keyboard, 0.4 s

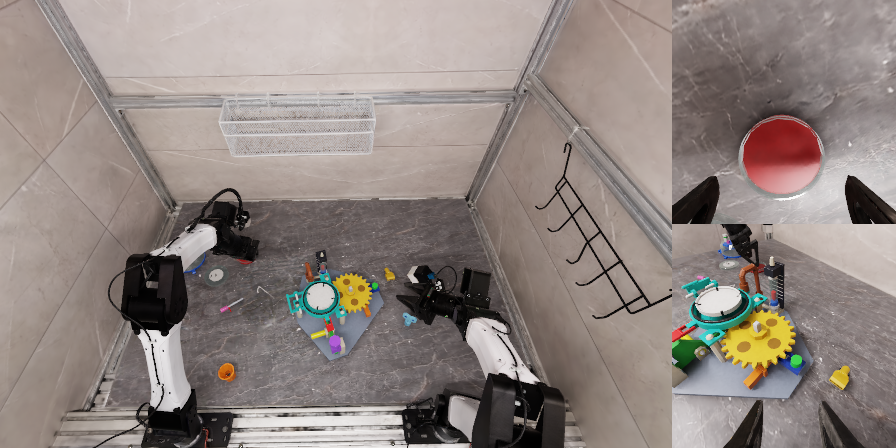R 176 760 392, -74 42 53, 58 -1 82, 40. L -312 855 587, 8 94 34, 98 -1 -21, 87. Camera 896, -1 77 64, 100 1 0

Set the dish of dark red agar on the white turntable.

R> x1 L> d1 f11 w4 j1
